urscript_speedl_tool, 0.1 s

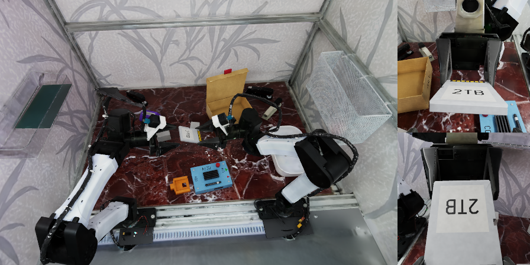R -6 628 417, -98 -4 -17, -17 -10 98, 56. L -95 599 400, 95 23 23, 21 9 -97, 71. Camera 872, -1 82 57, 100 2 0

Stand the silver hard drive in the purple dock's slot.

speedl(in_tool([0.000, 0.000, 0.000, 0.00, 0.00, 0.00]), a=5) # right
rq_move(217) # right
speedl(in_tool([0.004, -0.003, -0.002, -0.02, 0.01, 0.03]), a=5) # left
rq_move(62) # left
